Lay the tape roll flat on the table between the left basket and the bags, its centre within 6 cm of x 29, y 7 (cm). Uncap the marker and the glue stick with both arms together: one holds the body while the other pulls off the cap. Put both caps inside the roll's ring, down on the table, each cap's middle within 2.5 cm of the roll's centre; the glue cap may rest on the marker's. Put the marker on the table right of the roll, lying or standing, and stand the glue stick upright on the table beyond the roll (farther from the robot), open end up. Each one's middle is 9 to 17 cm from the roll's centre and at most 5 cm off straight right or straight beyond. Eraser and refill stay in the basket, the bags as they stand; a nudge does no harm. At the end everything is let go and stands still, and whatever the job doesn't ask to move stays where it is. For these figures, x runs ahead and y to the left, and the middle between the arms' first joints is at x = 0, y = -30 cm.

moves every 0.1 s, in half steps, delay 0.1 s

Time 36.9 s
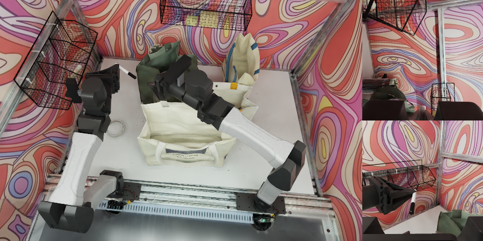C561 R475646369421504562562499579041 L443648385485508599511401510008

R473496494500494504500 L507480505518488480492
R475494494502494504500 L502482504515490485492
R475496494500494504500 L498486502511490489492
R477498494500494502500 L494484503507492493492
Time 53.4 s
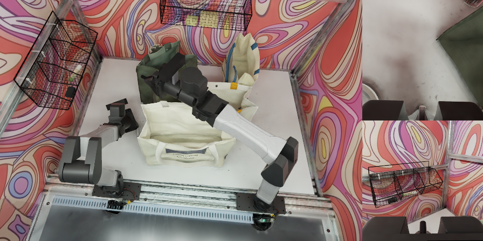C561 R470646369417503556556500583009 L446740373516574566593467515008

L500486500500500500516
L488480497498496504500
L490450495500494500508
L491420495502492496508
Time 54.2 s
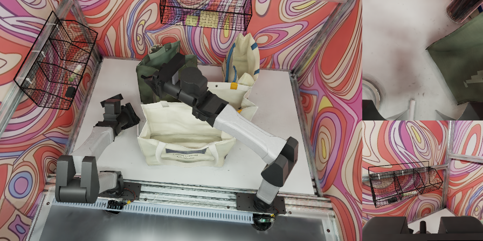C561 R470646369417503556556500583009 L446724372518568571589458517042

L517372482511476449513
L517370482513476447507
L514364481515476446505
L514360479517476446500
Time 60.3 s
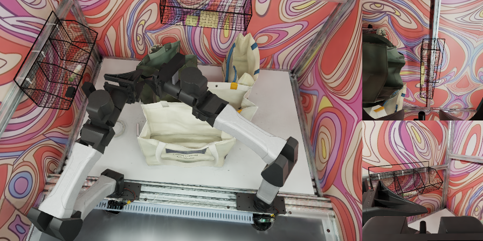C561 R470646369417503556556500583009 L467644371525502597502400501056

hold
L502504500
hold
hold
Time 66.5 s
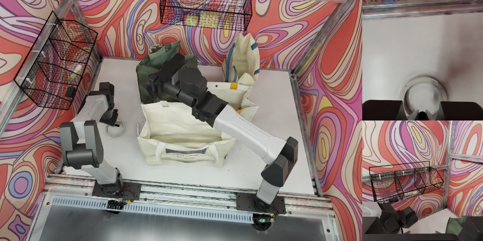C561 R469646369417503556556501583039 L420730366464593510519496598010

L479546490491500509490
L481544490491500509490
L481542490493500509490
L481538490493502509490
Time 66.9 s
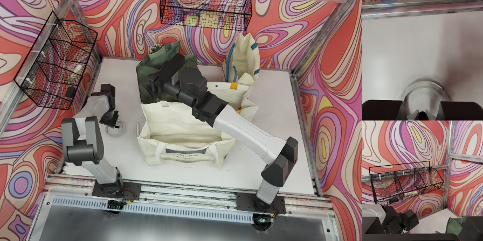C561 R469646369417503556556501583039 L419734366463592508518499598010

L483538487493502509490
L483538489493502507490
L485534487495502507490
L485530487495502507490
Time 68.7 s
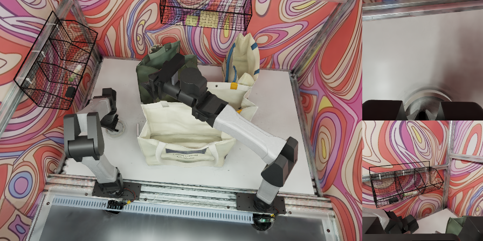C561 R469646369417503556556501583039 L417740365459591505519502598010

L502486500500500498514
L502476500
L508444503502504502504
L514412505505508506505
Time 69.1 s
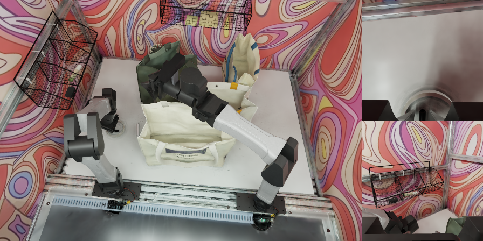C561 R469646369417502556556501583039 L416739364459591505518503598024

L527378514509518513508
L539356515514526521500
L553350511514532525507
L552352501513532529500
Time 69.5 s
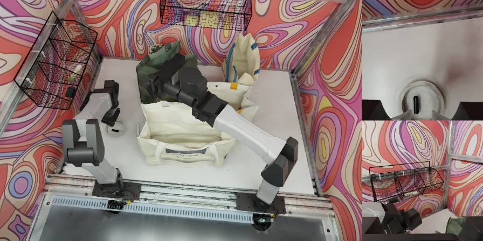C561 R469646369417502556556501583039 L420725368454588514527499596033

L542354498511532531500
L534354497511532531500
L512352501511532529500
L494352505511534529500
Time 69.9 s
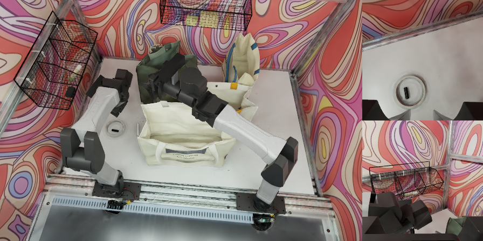C561 R469646369417502556556501583039 L428705373447579530544496590036

L481350508512536527500
L475348510512540527500
L471348513510544525500
L463350513510544525500
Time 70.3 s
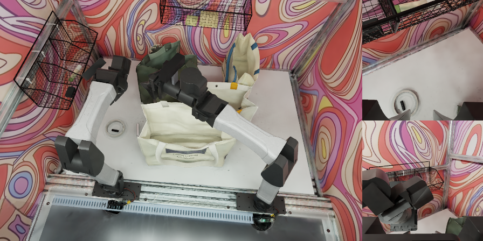C561 R469646369417502556556501583039 L427685378445570545559495580036

L449356515512544525500
L445360515512546523500
L447364519516548521500
L454362524518550518500
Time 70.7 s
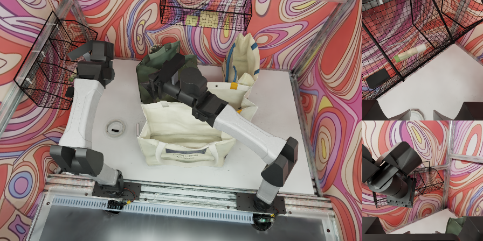C561 R469646369417502556556501583039 L417667382445562557572501569036

L472388521515544515500
L487410517513540511500
L505450514507530507500
L511478511502522502500
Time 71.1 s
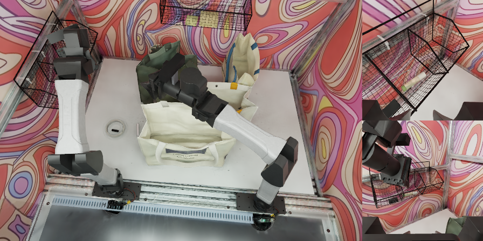C561 R469646369417502556556501583039 L409651385450553569582502557036

L515488509502516500500
L513486507504510498500
L510484505506508497500
L510484503506506497500
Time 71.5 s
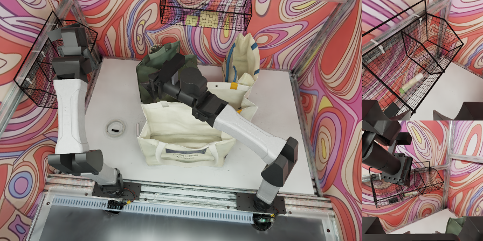C561 R469646369417502556556501583039 L410651385454553571585504553036

L508484503506506497500
L506486501
L504490502
L500494500
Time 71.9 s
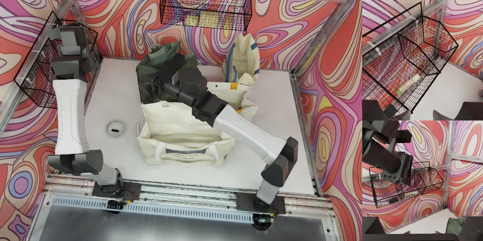C561 R469646369417502556556501583039 L411649386456553573586502550036

L500496498
hold
hold
hold
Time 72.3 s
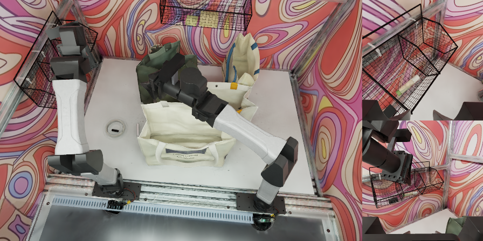C561 R469646369417502556556501583039 L411649386456552573586502550036

L493500515496506502500
L487500531494514503500
L475500556490524505500
L471508575485534507500
L480514568484534505500
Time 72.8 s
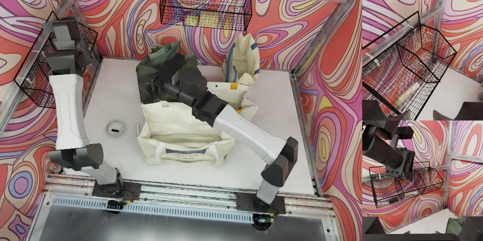C561 R469646369417502556556501583039 L407646392459551576589503546036

L481528556479540508500
L480538542475546508500
L471548531471550513500
L464562523469552513500
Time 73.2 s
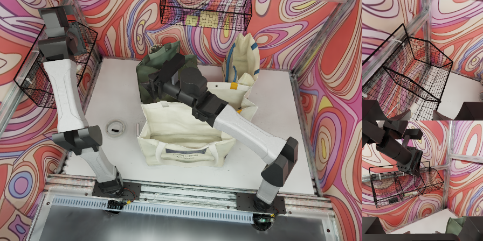C561 R469646369417502556556501583039 L401646404470552580595509530036

L469576513467554513500
L473576510467554511500
L487578507470550507500
L496580504472548502500
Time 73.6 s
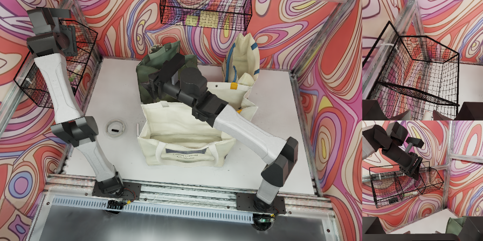C561 R469646369417502556556501583039 L392653408483558579598518508036

L510586495472542497500
L511588493473536494500
L511578493475526492500
L511576489477518490500
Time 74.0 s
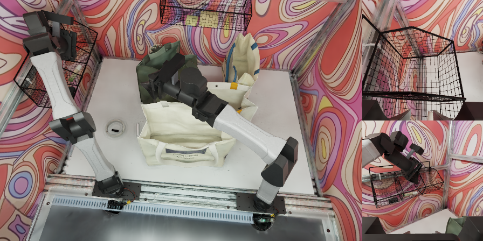C561 R469646369417502556556501583039 L391660409496564577597520488036

L511566489481512488500
L511560487481508490500
L509548487485506489500
L507540487489504491500
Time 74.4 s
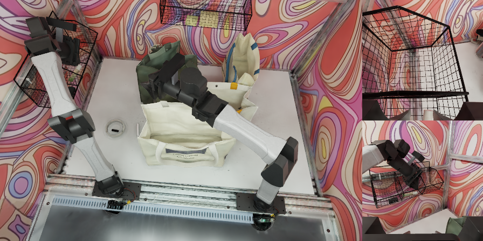C561 R469646369417502556556501583039 L391667409503569573597515481036

L507544487487504489500
L505540488489502491500
L505526490493502493500
L507530489491502493500
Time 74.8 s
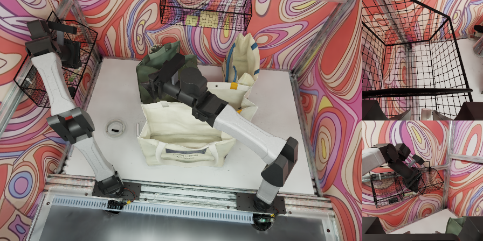C561 R469646369417502556556501583039 L391672408507571570597511480036

L505520490493500495500
L505512491
L505510491
L505510491
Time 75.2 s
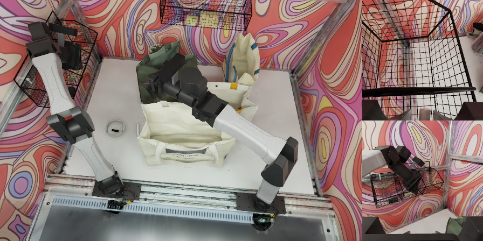C561 R469646369417502556556501583039 L391674408508573568597508479036

L505508493
L505506493
L503502494
L503502494
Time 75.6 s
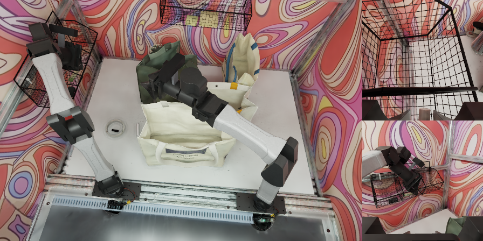C561 R469646369417502556556501583039 L391675408509573568597508479036

L503502494
L503502494
L503502494
L503502494
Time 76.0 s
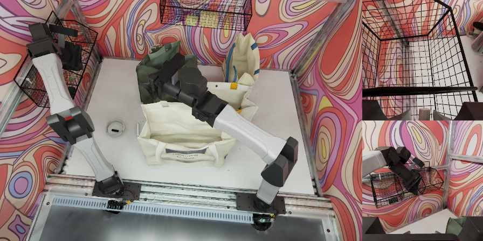C561 R469646369417502556556501583039 L392675408509573568597508479036

L503502494
L503502494
L503502494
L503502494
L503502494
L502502496
L502502496
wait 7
L502502498500500498464
L502502498500500498464
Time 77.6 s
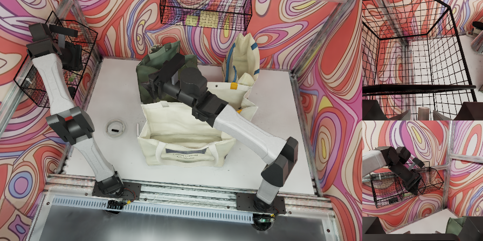C561 R469646369417502556556501583039 L392675407509573568597507479029

L496500502500500502477
L495500507502500502485
L495500507502500502485
L495500507502500502485
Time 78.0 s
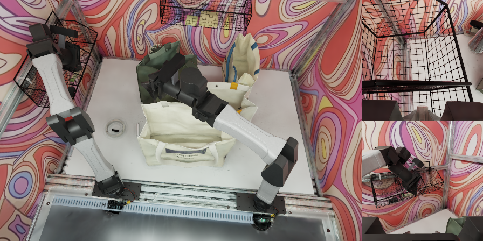C561 R469646369417502556556501583039 L393675406510574567598506479015

L495490509501502508490
L495482509501504514490
L501456512506504520490
L503440516510506523490
L520430516516504517490
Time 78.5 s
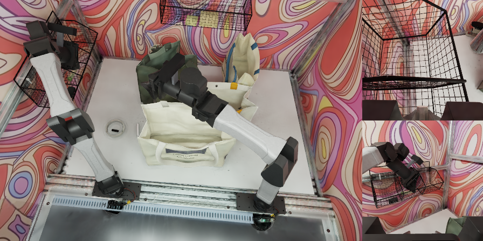C561 R469646369417502556556501583039 L392669405506573569597511480015

L531430513519502508490
L529452509516500501490
L541448508517492488490
L557432507522486480490
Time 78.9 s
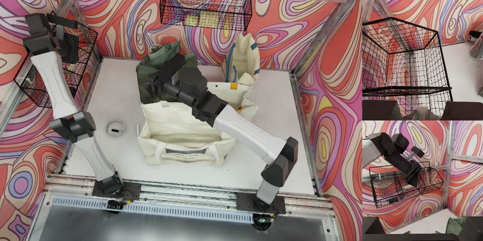C561 R469646369417502556556501583039 L395662406505568573597515480015

L573420510525480470490
L583410511529476465490
L579412507529474461490
L573418506528474457490
